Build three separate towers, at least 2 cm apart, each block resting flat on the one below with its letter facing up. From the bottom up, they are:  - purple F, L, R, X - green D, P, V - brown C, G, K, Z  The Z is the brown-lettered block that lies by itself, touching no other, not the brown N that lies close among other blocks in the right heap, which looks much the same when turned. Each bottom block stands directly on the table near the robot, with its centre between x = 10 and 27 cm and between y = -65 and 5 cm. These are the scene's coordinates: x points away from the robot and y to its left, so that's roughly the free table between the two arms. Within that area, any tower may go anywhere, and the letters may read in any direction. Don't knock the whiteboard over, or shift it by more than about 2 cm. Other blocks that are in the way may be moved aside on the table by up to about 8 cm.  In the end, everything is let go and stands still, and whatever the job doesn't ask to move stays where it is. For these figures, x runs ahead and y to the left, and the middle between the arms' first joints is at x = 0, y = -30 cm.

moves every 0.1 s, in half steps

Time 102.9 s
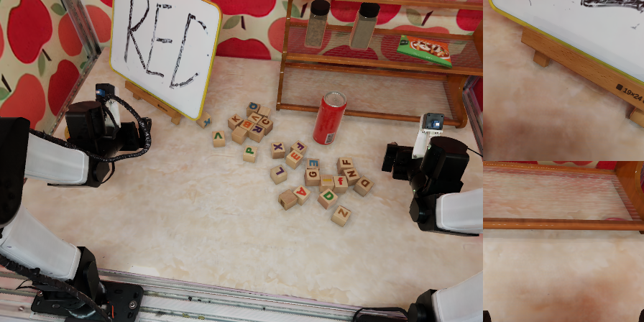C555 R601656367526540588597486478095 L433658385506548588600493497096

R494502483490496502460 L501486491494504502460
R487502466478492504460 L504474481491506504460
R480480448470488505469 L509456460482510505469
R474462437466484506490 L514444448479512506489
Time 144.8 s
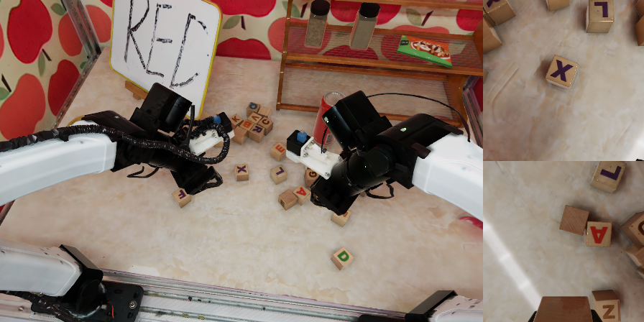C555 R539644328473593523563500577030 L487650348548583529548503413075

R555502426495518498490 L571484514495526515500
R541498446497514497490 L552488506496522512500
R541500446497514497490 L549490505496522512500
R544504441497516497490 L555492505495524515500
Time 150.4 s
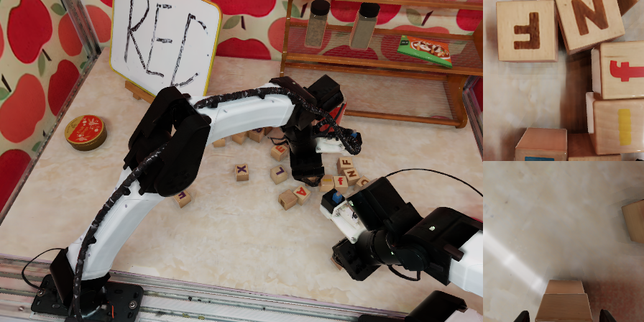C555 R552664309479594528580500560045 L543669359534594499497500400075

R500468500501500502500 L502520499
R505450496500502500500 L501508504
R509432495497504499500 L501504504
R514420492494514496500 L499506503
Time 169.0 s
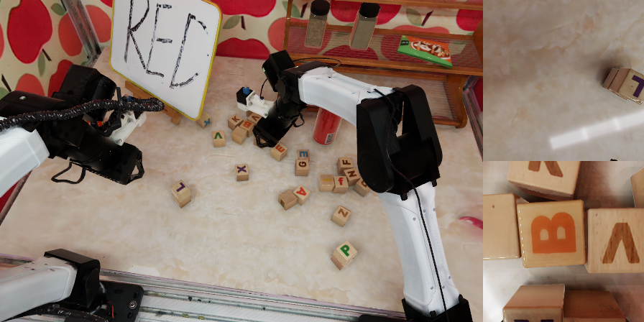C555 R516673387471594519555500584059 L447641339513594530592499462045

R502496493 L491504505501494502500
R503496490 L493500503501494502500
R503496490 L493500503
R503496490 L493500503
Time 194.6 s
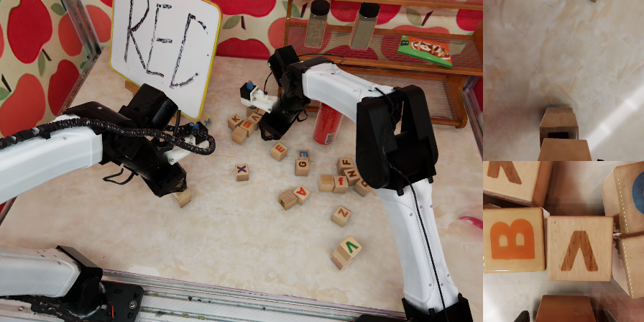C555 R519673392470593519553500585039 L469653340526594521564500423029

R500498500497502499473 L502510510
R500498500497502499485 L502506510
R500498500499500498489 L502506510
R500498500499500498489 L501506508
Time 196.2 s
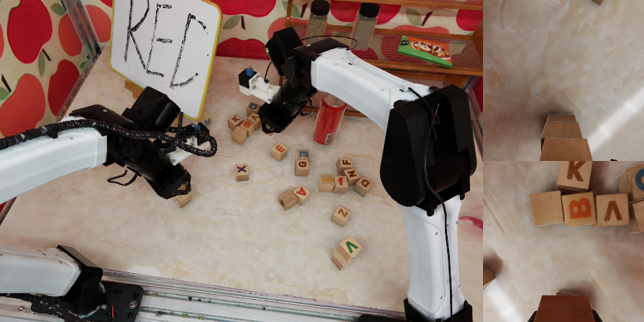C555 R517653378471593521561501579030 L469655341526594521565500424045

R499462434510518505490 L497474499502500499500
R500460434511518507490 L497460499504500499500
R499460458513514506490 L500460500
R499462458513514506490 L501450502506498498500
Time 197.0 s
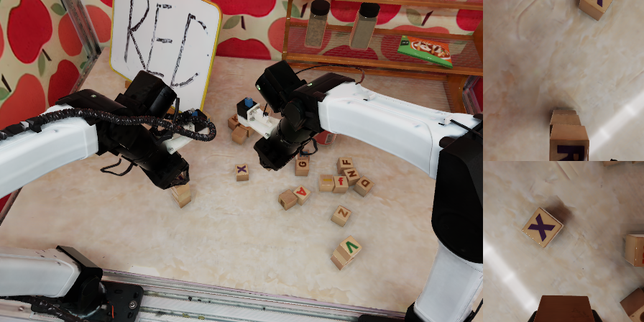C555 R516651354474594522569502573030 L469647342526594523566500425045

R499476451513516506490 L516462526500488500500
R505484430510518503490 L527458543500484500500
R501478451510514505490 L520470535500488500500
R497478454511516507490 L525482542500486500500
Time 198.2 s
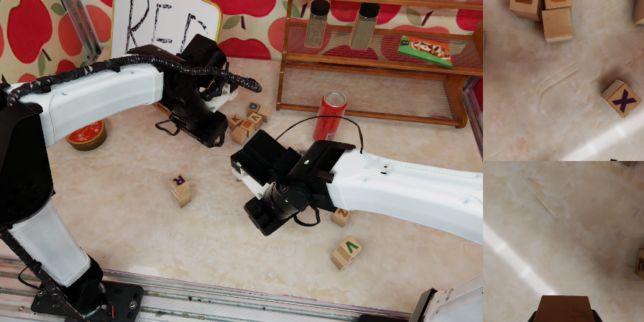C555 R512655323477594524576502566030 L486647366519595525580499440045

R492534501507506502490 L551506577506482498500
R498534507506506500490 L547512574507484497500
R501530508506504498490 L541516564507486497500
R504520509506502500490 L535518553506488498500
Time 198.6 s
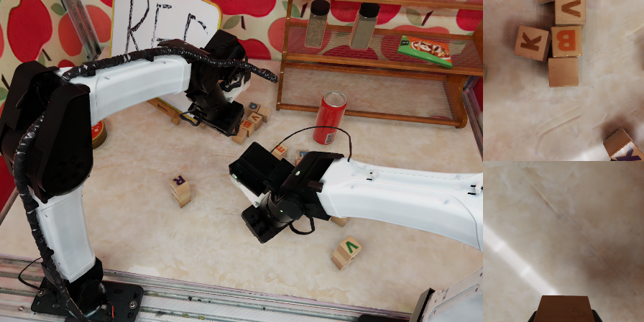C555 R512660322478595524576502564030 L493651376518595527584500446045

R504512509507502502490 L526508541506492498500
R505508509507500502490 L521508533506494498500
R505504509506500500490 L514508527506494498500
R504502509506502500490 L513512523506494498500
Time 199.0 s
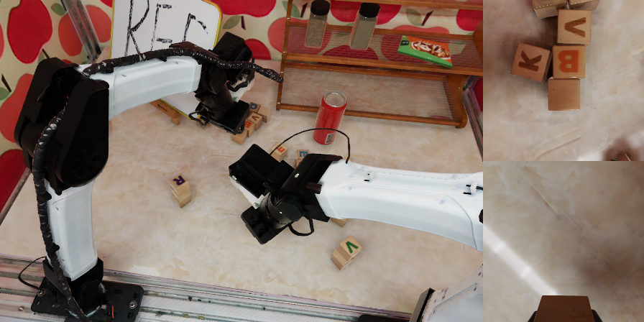C555 R512661322478595524576502564030 L496654379518594528586499449045

R504502509506502500490 L512512521504496499500
R504500509507502502490 L512510519
R504500509507500502490 L509510514
R505498507 L507510512503500501500
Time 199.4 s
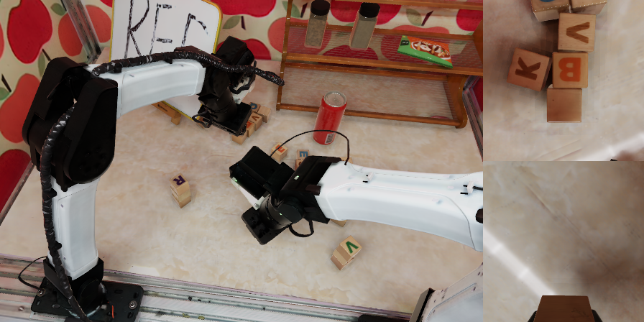C555 R512662323479594525577500564030 L497657381518594528587499450045

R502494506 L506510511
R499492503 L505510507
R498492501 L504508505
R500494500 L501504504
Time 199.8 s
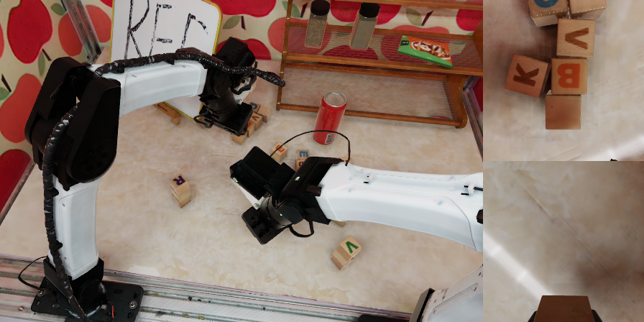C555 R512662323478594526577500564030 L497658381518594529586499450045

R500494500 L499506503
L499506503
L499506503
L500504500
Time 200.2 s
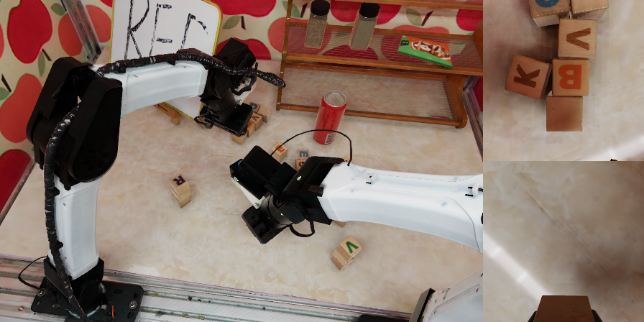C555 R512661323478594527577500564030 L497659382517594529587500450045

hold
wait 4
R486516509501500502490 L504510509
R473532519502500506490 L508522516502498499500
R470548522501500504490 L508532516
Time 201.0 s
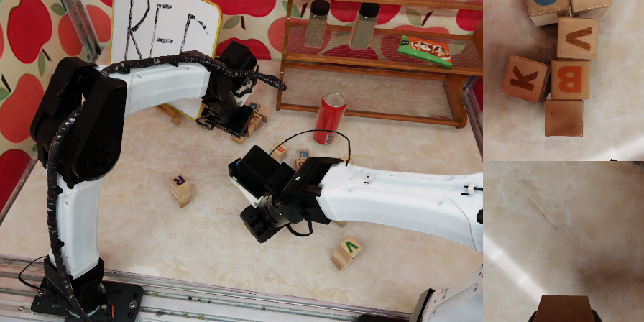C555 R510662324476593528577500564030 L498661382516594529587500450045

R473562519 L507534512500498500500
R486556508497500497490 L504520509
R496544501 L502510506
R498528501 L499504503
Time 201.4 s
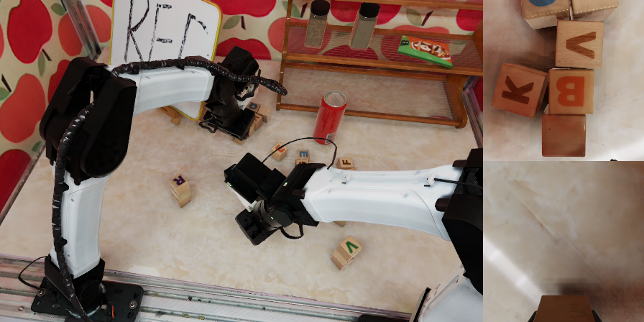C555 R509669325477594527576500564030 L498664383516594529587500450045

R498520501
R496516501
R496516500
R497516499
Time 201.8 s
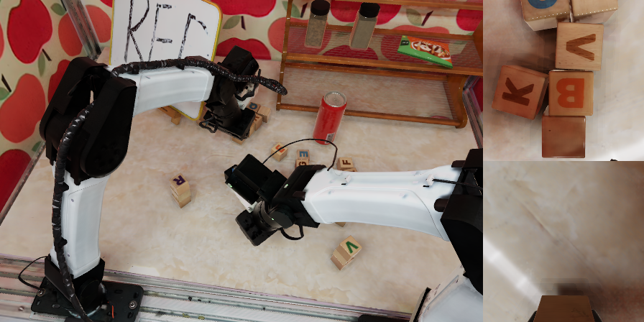C555 R509669326477593528576500564030 L499664384517594529587500450045

R499516498
R500520500 L505520509
R500520500 L511536517501500497500
R500514500499500498517 L511548517500500500500
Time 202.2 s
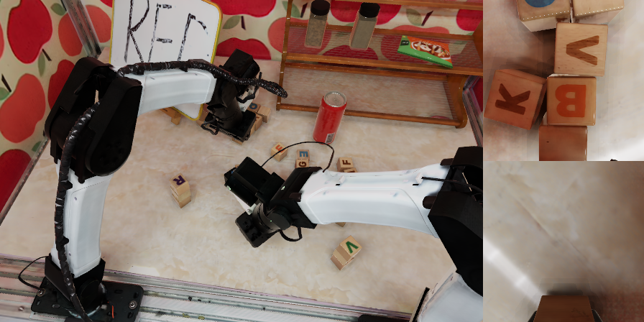C555 R509672325478594527576500564031 L499668384516594529587500450045

R497506499499500498517 L509544514
R494476502501500502513 L505524509
R493450505504502505500 L504508505
R499430503501504504500 L503500503
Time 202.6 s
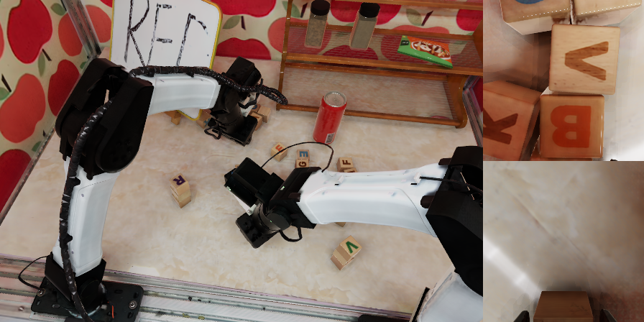C555 R509671325478594526576500564045 L500672386516594529587500450045

R503412501501506502500
R512398510501520502500
R527400515500532500500
R531420514499532498500
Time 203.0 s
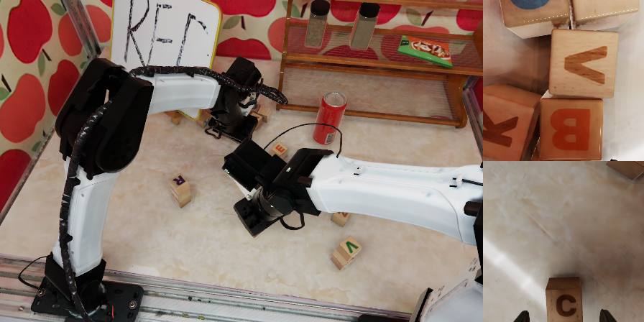C555 R509658327478593529581501559045 L500672386517594530587500450045

R547432529500534500500 L499502498498502501473
R557440543500536500500 L499502498498502501473
R557444549503534501500 L499502498498502501485
R554452559503534501500 L499480498501502497489
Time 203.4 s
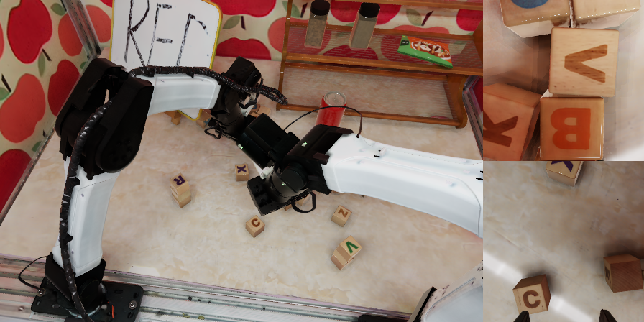C555 R516652334484594531589501545045 L500672386517594530587500450029

R557466560503534501500 L497460499505502496489
R554476557502534499500 L497450499507502495489
R557484560501536497500 L491450493507502495490
R557490560500536500500 L485450489507502495490
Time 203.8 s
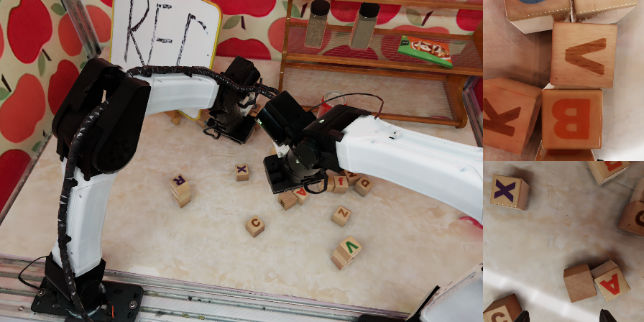C555 R525650343489593534596501529045 L499671385517594530587500450029

R557492560500534500500 L482454487507502495490
R559504561500536500500 L478460487507502495490
R552510564502536499500 L473464487509502495490
R540510553502530499500 L477464491508502493490
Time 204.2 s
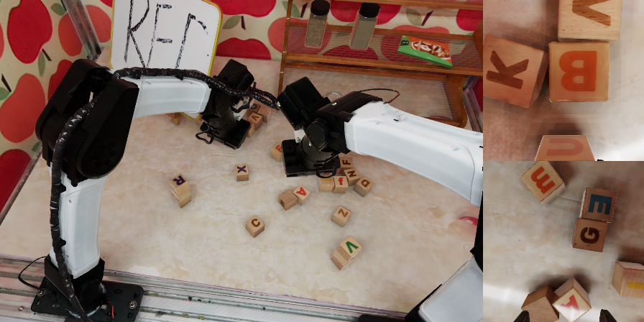C555 R535653351496594533599500512045 L495670380516595529587501450029

R525516548504528500500 L478464493510500492490
R513522544507526502500 L481466494510500492490
R507522536505520502500 L479490489505502496490
R507522525502512499500 L481514488499502498490
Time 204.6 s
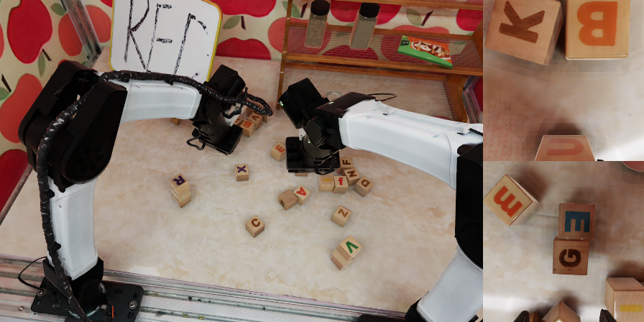C555 R537658356500594533600500502045 L491671377515595528587501450029

R506510517502508499500 L489510498
R504502511504506499500 L495498504
R505498509504506499500 L496496500
R505496507 L493496498
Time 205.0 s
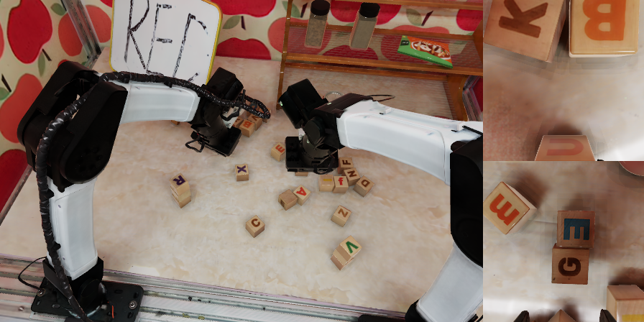C555 R537659357500594534600500501045 L491672377516594529587501450029

R506498504 L493496498
R506498504 L493496498
R505498502 L495496498498500501517
R503498503 L495496498498500501517
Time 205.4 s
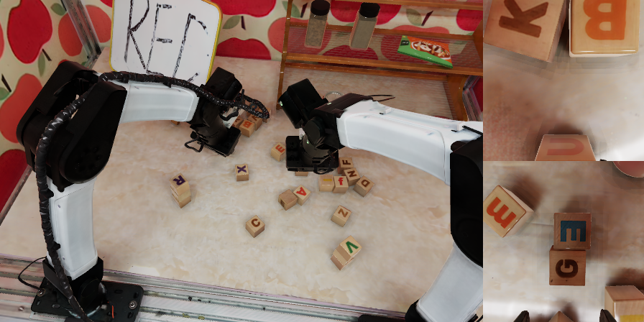C555 R538659357501594535600499499045 L491672377517594529587500450038

L495496498498500501513
L500494500
L503492501
L503492503
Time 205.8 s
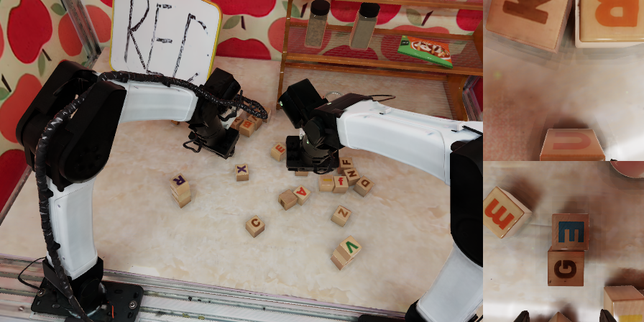C555 R538659357501594535600499499045 L489673376516595527587500450045

L507462508507500495500
L511432513511500494500
L508418510509500495500
L508414505507502495500
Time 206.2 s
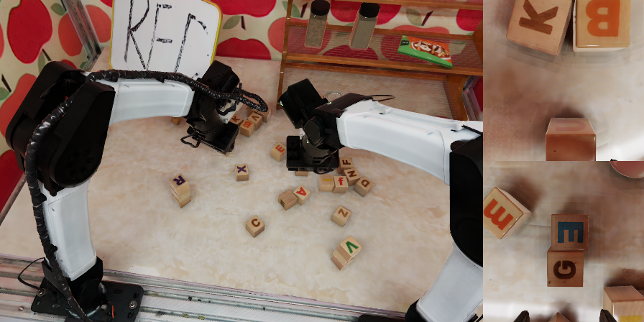C555 R538659357501594535600499499045 L490666377517594530587500450045

L506412500502508499530
L502412493497514503530
L516426520495518504516
L529442542495520504500
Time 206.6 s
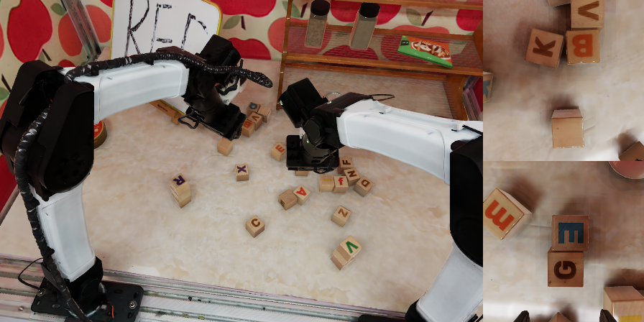C555 R538659357501594535600499499045 L492651379519593531584501445074

L525472538493516503500
L522516535491512505500
L518540525489510506500
L527534537494510502500
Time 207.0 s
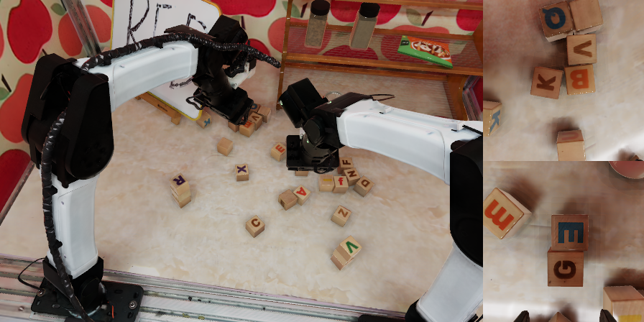C555 R538659357502594535600499499045 L495650386519594528580501440074

L525520538499508498500
L520520529501506497500
L514526520
L516532520
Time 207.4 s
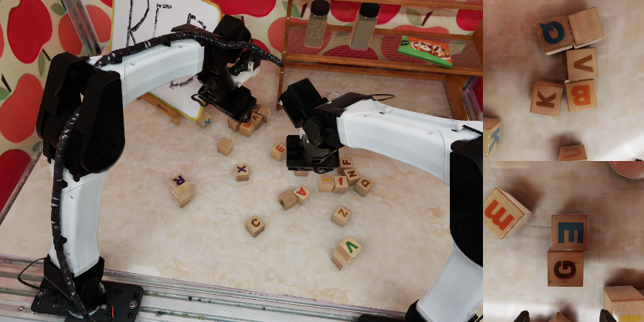C555 R538659357502594535600499499045 L497652389520594528579501438074

L517534521
L517532521501504497500
L515524518
L513524517499502498500
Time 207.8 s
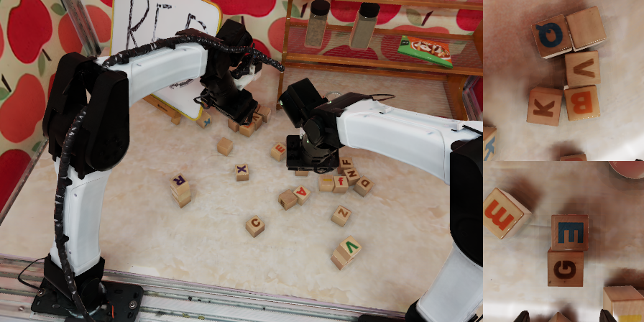C555 R538659357502594535600499499045 L498655390520594527578502437074

L512526515
L509530514
L509524514
L509518514
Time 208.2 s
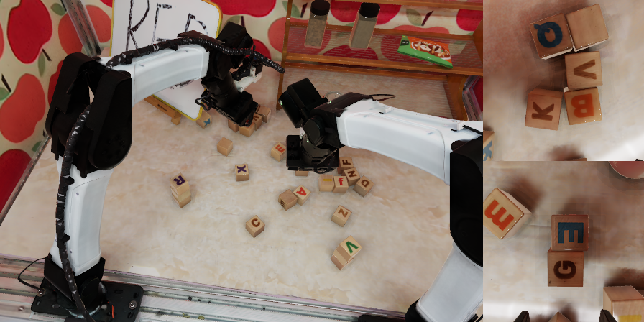C555 R538659357502594535600499499045 L498656390520594526578501437074

L509518512
L508518510
L507516508
L507510506
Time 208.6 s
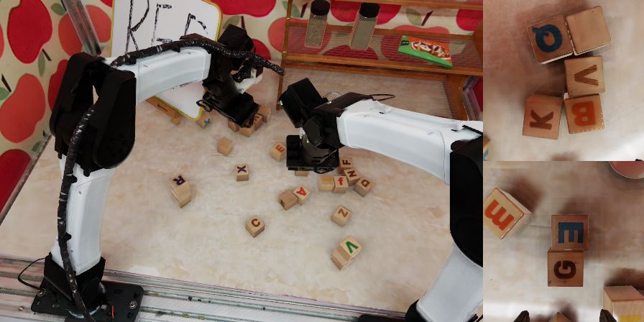C555 R538659357502594535600499499045 L498659391520594526578501437074

L504500505
L503494503
L503492503
L501494504
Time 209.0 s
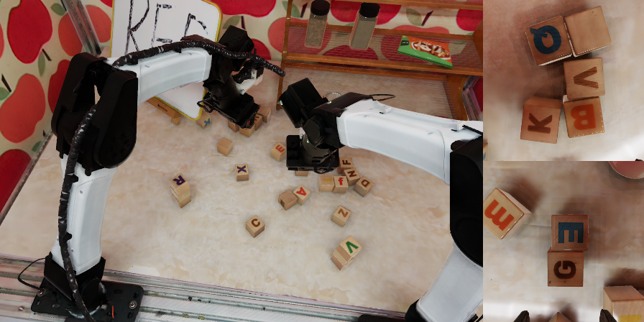C555 R538659357502594535600499499045 L499659391520594526578501437074

L501494502
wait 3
R497512510501500502500 L503510507500496500500
R495526521503500503500 L508524516502494499500
R497534520501500502500 L508534514500494500500
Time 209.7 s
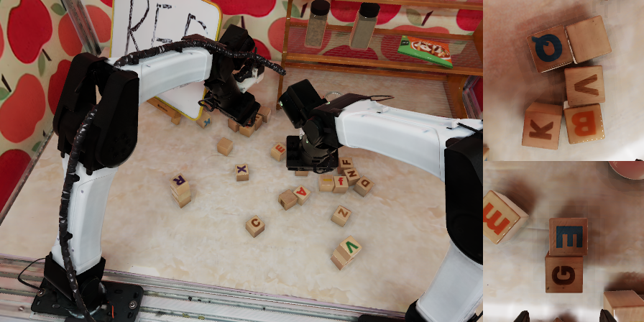C555 R538661359502594534600499498045 L500660392521594527578501437074

R499536513 L504542509
R498524505 L501530504
R498514501 L499518503
R499512496 L497514499
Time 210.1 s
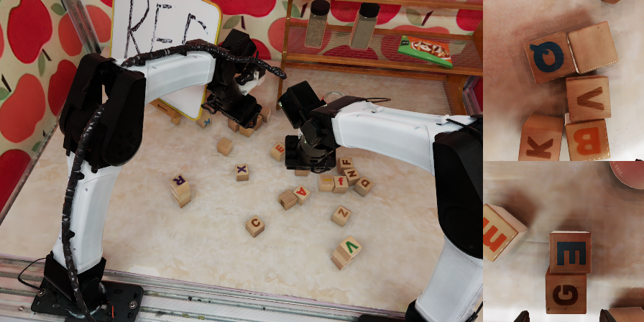C555 R538663361502593536600499497045 L500662394521594528578500438074

R502514493 L496516495
R501514491 L496516495
R501514491 L496516495
R501512491 L495516493
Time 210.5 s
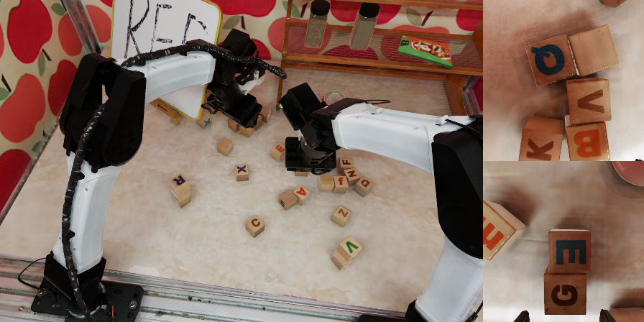C555 R538664360501594535600499498045 L501663394522594528579500438074

R500506496 L495516493
R497518510 L500522500
R494532524503500503500 L508526510500500500500
R497544520503500501500 L511532513
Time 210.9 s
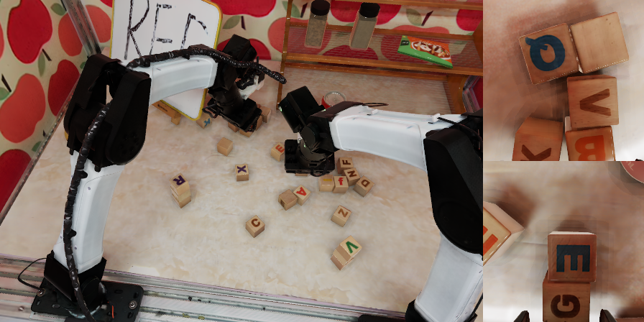C555 R538668361501594534600500498045 L500667394520594526579500439074

R501544515500500500500 L512534515
R501526508 L511524513
R498510507 L507518508502500499500
R498500505 L506510504
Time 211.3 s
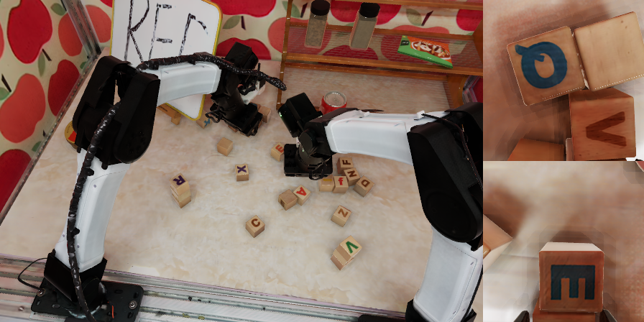C555 R538673362501594534600499499045 L501672395520594526579500439074

L503502503
hold
L503496501
R500500500500500500473 L503496501
